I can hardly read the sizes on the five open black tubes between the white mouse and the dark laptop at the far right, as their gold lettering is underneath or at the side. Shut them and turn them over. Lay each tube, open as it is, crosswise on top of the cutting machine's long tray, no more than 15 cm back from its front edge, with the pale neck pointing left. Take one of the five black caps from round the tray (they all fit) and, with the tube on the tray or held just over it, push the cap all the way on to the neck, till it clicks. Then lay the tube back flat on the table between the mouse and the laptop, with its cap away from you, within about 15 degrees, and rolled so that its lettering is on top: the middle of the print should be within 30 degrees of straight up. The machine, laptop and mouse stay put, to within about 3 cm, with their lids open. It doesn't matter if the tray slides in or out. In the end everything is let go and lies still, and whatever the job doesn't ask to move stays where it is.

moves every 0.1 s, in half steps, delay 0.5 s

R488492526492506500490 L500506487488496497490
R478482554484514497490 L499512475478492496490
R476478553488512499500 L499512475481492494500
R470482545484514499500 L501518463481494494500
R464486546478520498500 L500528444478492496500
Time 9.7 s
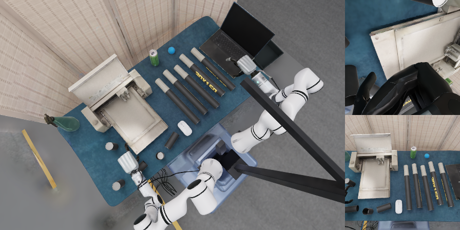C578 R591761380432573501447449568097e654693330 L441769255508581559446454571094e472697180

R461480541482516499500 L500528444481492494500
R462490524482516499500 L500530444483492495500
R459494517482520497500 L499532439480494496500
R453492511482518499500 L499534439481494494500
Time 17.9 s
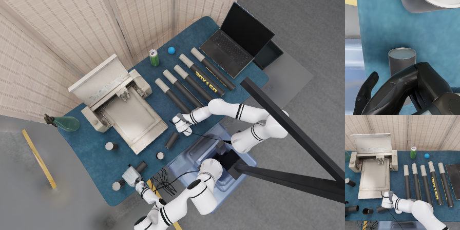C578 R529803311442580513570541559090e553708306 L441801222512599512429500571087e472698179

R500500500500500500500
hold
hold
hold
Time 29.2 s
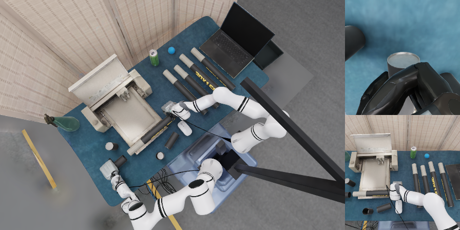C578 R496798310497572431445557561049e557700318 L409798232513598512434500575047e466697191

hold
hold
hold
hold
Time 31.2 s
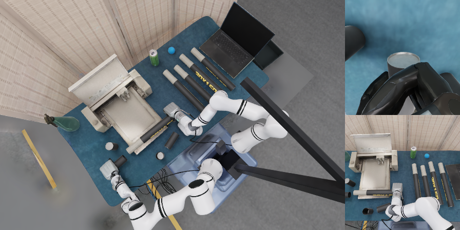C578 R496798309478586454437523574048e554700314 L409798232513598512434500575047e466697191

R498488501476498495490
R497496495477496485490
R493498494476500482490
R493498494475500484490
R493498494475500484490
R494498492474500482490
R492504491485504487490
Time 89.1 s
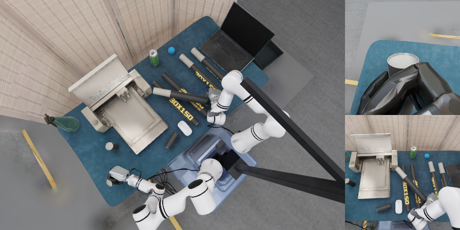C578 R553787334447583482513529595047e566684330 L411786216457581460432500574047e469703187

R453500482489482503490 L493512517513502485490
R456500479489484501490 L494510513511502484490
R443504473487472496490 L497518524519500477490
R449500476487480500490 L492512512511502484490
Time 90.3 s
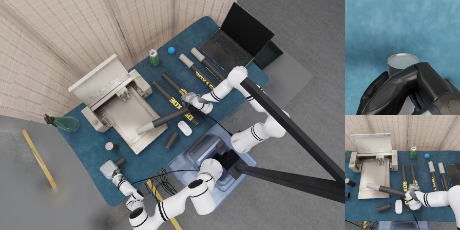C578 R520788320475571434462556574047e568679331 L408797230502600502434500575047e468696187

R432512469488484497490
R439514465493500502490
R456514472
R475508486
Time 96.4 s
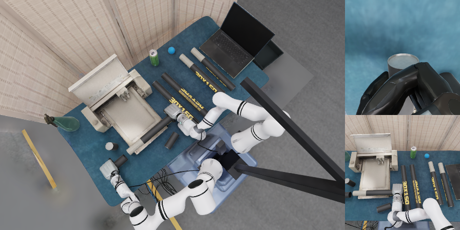C578 R496797310470585456435516575047e564718318 L409798232513598511434500575047e468697187

R493498496474498482490
R493496496474500482490
R493498496472500481490
R492498493472500481490
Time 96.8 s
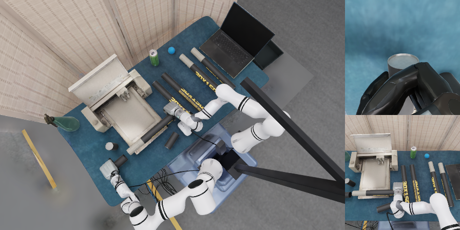C578 R497797310484579442438538569047e564712322 L409798232513598511434500575047e468697187

R492498493474502482490
R495504490488502486490
R494510492498504491490
R498510491
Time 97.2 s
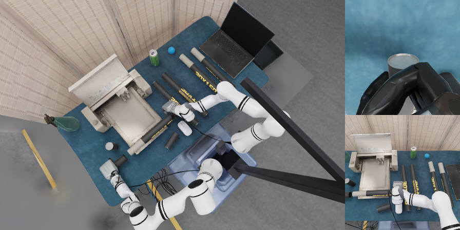C578 R496797310496571430442556560047e562710321 L409798232513598511434500575047e468697187

R499504498501500498529
R499500498500500500529
R497498497500500500518
R498498499500500500506
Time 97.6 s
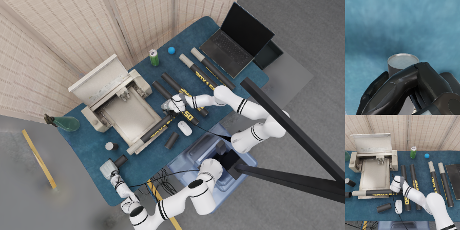C578 R496798310503565424449567555047e558709316 L409798232513598511434500575047e468697187

hold
hold
hold
hold
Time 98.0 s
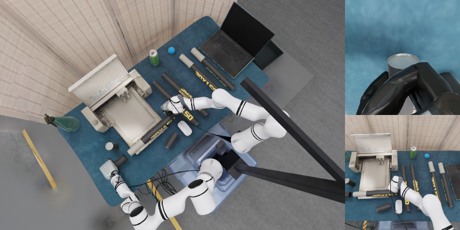C578 R495798310503565424450567555064e556709313 L409798232513598511434500575047e468697187

R499496504509506513500
R500492508517510526500
R510494515523504528500
R508496515525502528500
R506498508526498524500
R507500504529496521500
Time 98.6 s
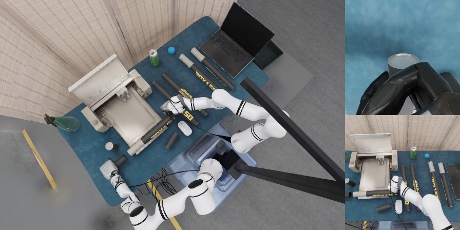C578 R494797308497566425449564558064e558709315 L409798232513598511434500575047e468697187

R506502500532496518500
R509508498535494515500
R504508499538494513500
R503512497541496510500e466518438
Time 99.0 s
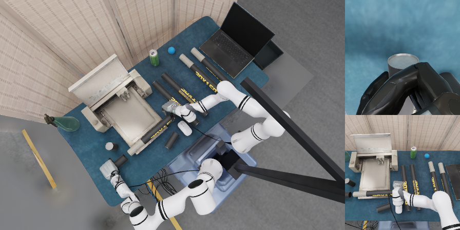C578 R495796310478575438440540570064e563711323 L409798232513598511434500575047e468697187

R501506496525496505460e473506457
R500500500510496501460
R498498506502500501478
R499498504502500501481
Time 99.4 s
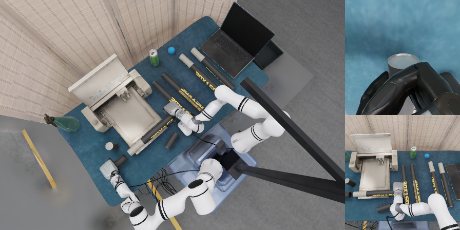C578 R496797310471584454436518575064e562714319 L409798232513598511434500575047e468697187

R499498504502500501481
R499498504500500500481
hold
hold
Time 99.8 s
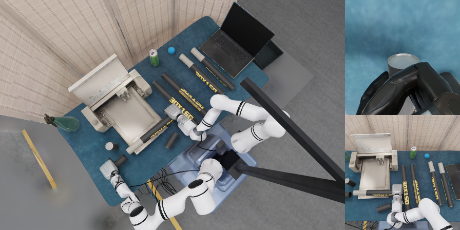C578 R496798309470588463435509575048e559716313 L409798232513598511434500575047e468697187

R501494498490500499490
R501488498481500501490
R499488504477500493490
R499496502474498482490
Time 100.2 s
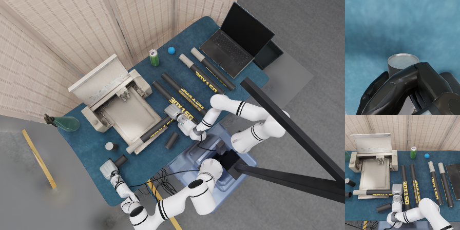C578 R496798310469588463435509575048e559715314 L409798232513598511434500575047e468697187

R496498499472498481490
R494498498474500482490
R497498497475500480490e497472510
R493496496472502481490
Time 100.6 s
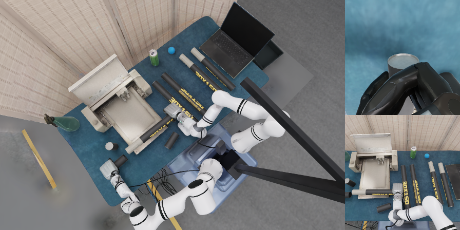C578 R496797310472585454434518573048e561713318 L409798232513598511434500575047e468697187

R493496496472502481490
R493498496474500482490
R492496493474500482490
R493498489472502481490
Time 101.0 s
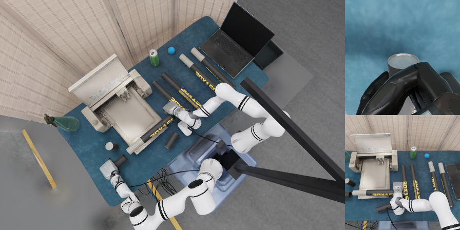C578 R497797310487579440437540567048e562708322 L409798232513598511434500575047e468697187

R493504489485504487490
R492510491498506493490
R497508491
R497502495501500498529
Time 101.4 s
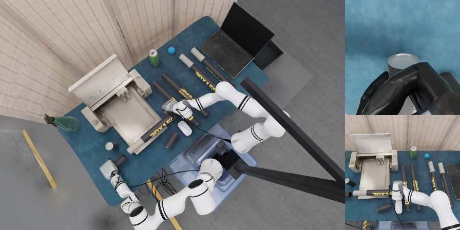C578 R496797311501567426445562556048e559706319 L409798232513598511434500575047e468697187

R499500498500500500529
R497498497500500500518
R498498499500500500506
hold
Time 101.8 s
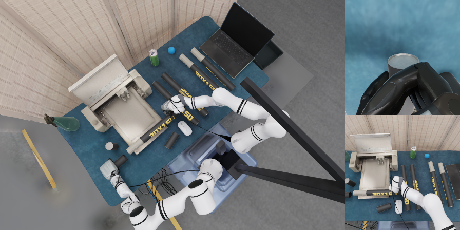C578 R496799310503565424450566555048e556707315 L409798232513598511434500575047e468697187

hold
hold
hold
R499494504507506512500
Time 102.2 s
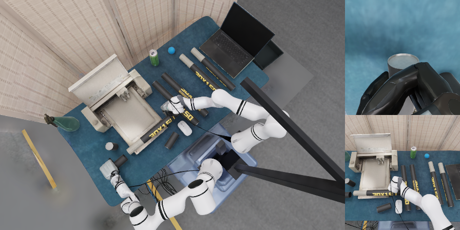C578 R495798310503565424450566556064e556707313 L409798232513598511434500575047e468697187

R500490508515512525500
R510494515523504528500
R511496514526502526500
R508498507528500525500
R507500504529498521500
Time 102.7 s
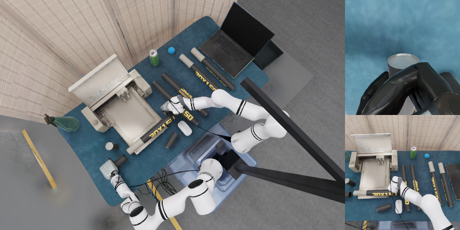C578 R494798309497566425449564558064e557706316 L409798232513598511434500575047e468697187

R506504500533496516500
R507506498535496515500
R504510493538496511500
R506512495541496508500
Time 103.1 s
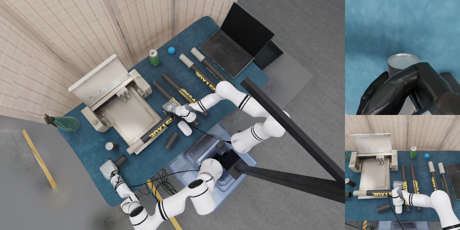C578 R495796310478574437442542570064e561705322 L409798232513598511434500575047e468697187

R501506496525496505460
R499502502508498500460
R498498506502500501478
R499500502502500501481
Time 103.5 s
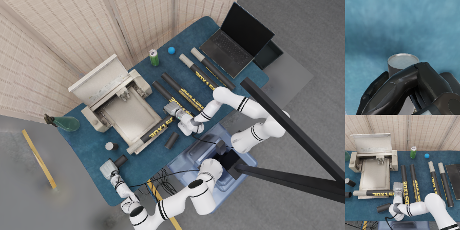C578 R496797310470584455438518577064e559709318 L409798232513598511434500575047e468697187

R500500500500500500481
R499498502500500500481
hold
hold
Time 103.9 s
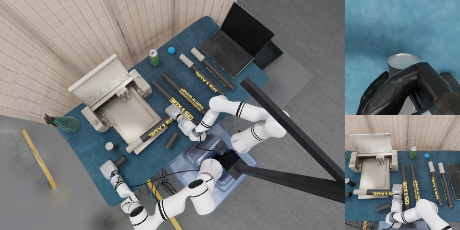C578 R497798310469588464437509577047e557713311 L409798232513598511434500575047e468697187

R500494500491498502490
R500486500480498503490
R497488503475500493490e510462543
R496496501474498484490e507460531
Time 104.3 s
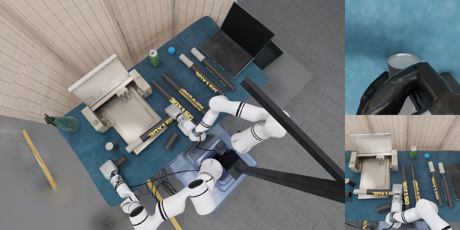C578 R496798310468588464437509577047e557712313 L409798232513598511434500575047e468697187

R495498496474496482490
R495498496474498482490
R494498498472500481490
R492496498472500481490
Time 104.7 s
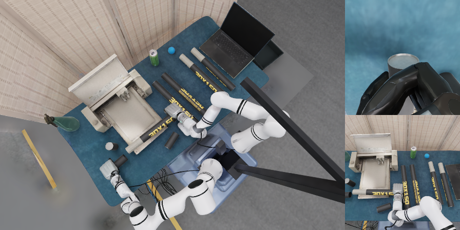C578 R497797310471584454436519575047e559709317 L409798232513598511434500575047e468697187

R492498498474500482490
R493498496474500482490
R492496493472500481490
R492498491472500481490
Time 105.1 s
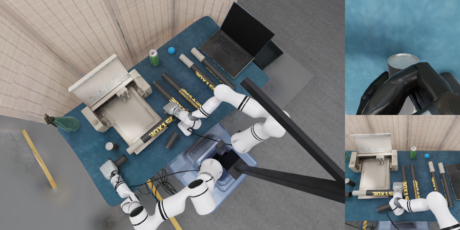C578 R496797310486578440438540567047e560703321 L409798232513598511434500575047e468697187

R492504491485504487490
R495510490498506491490
R499508489
R498504493501500498529
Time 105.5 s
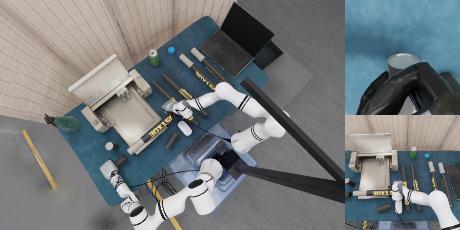C578 R496797311501567426445562556047e558703319 L409798232513598511434500575047e468697187

R499502498500500500529
R499500498500500500518
R498498499500500500506
hold
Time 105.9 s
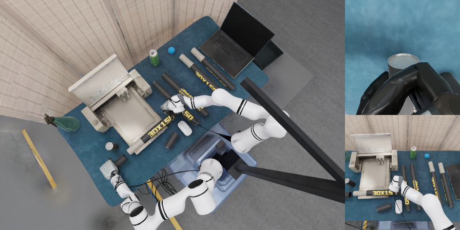C578 R495798310503565424450567555047e556705314 L409798232513598511434500575047e468697187

hold
hold
hold
R499494502509506513500
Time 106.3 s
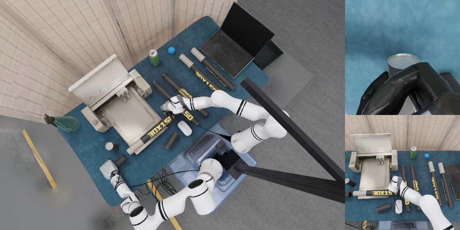C578 R495798310503565424450567555064e555705313 L409798232513598511434500575047e468697187

R498490506515512525500
R508494515523504528500
R508494515525502528500
R508498507526498524500 L504500522499504502490
R507500506529498523500 L508502544499508502490
R506504502534498518500 L518500545502506499490
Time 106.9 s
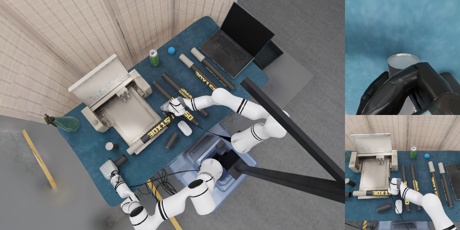C578 R494797309492568427448560561064e557703317 L409798232513598511434500575047e468697187

R507508496536496513500 L523500530
R504510495538494511500 L522500517
R504512499541496510500 L518498516
R502508501525498505460 L517496513
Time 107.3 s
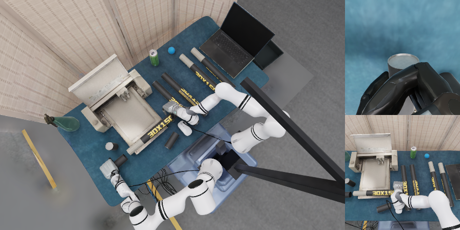C578 R495796310475576440441537572064e559702321 L410798236513599510436500577047e467697188

R500504500508498502460 L517494513
R500500500500500500479 L517494513
R500500500500500500481 L512494510
R500494500498500499480 L518492516
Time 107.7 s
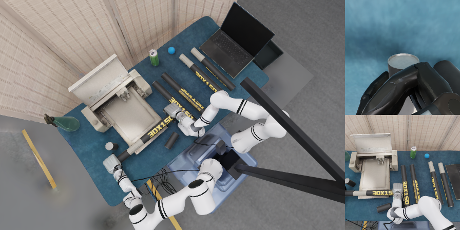C578 R496798309469587461437512577064e556707313 L413798240513599511437500578047e467697189

R500488500500500500480e492478498 L523490521
R498488501e491478495 L539490537
R496492501 L553494547
R498496501 L542496535
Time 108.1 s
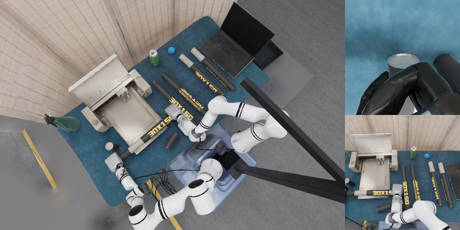C578 R496798309469588464436509577048e554708309 L417797243513599511437500577047e467696189

R498496501 L536498532
L536498532
L540500535
L531500528
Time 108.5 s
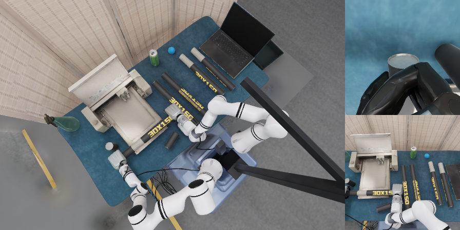C578 R496797309469588464436509577048e553707308 L424796248513599510437500578047e466695190

L525500522
Re495488494 L522500517
Re493486494 L517500513
L515500513
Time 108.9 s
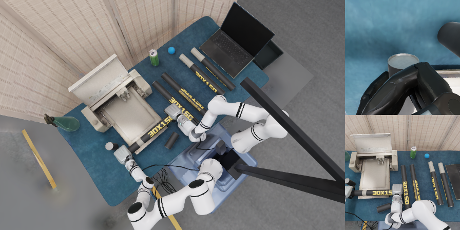C578 R496797309469588464437509577048e553706308 L431796255513599511437500577047e465696192

L517500513
L515500513
L517502513
L517502513
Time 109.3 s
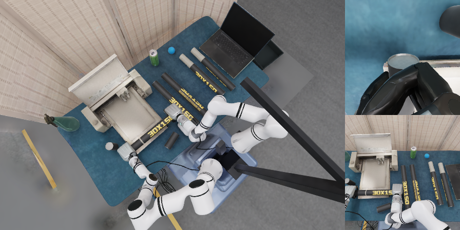C578 R496797309469588465436508577048e553705308 L434796258513599511436500577047e465697194

L521500514
L519500514
R499500498 L517502513
R497500495e495490494 L516502511
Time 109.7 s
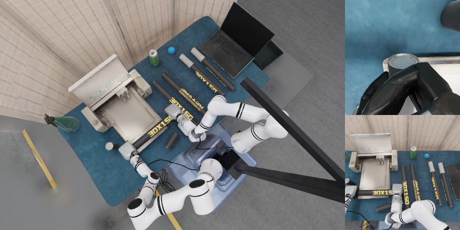C578 R496797310469588465437508577048e552705308 L435796259512599511436500577047e465697195

R497500495e495490494 L516502511
R495498494 L514502510
R495498494 L514502510
R495500494 L514502510
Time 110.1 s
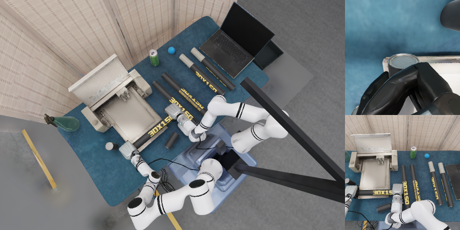C578 R497797310469589465437508577048e552705307 L436796259512599510436500577047e465698195

R495500494 L514502510
R495500494 L514502510
R495498494494498498490 L507502504501504496534
R495500494491498495490 L499502498501504496534
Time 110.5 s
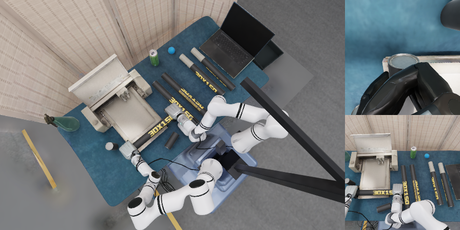C578 R497797310469589465437508577048e552704307 L436796259512599510436500577047e465698195

R495500494480500490490 L493496494501502498521
R503502503474502482490 L483488487499498502505
R500498506472502481490 L477478481
R499498502472502483490 L469472472
R499500502469504485490 L483454472490492491495
R498500501469504485490 L505442476482484482495
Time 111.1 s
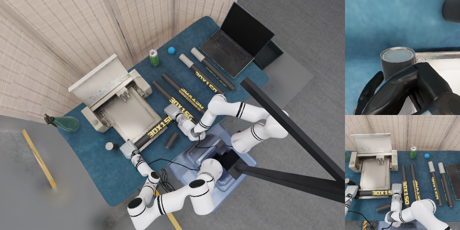C578 R496797308474587458436517575048e553701310 L436796259514598511437500578069e465696195

R498500501474504484490 L539444501484484483500
R498500499477502485490 L560460509486486485500
R499500498481504488490 L567474512488488486500
R499506496488504492490 L565482513491490489500
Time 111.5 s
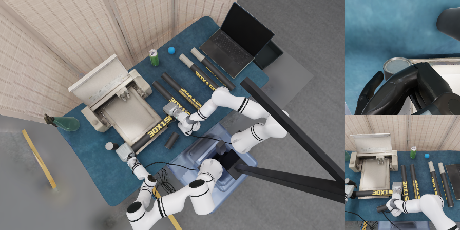C578 R496797309486580442439539569048e556697317 L432791254516598508435504575069e465689195

R500512494497502495490 L569492514491490489500
R502514494 L571498515491492489500
R501508496501500498528 L572506517491492489500
R502502501501502498528 L572512517491492489500
